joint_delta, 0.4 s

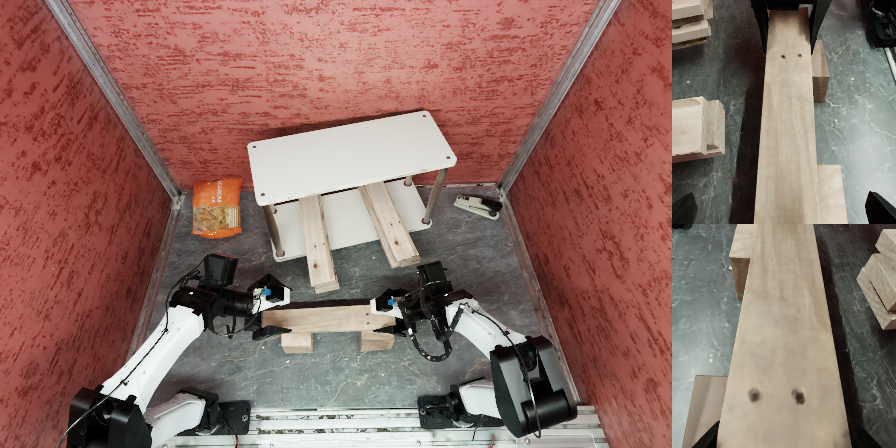R joints 14 78 33 -21 -52 -68, 215 -118 97, 5 82 -57, 99 1 11, 66. L joints -16 70 46 -40 50 61, 210 107 179, 6 -82 -56, -100 -2 -7, 93. Camera -99 -18 1005, 56 0 -83, -3 -100 -2

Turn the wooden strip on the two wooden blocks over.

R504503495452472511486 L504509481482527504499
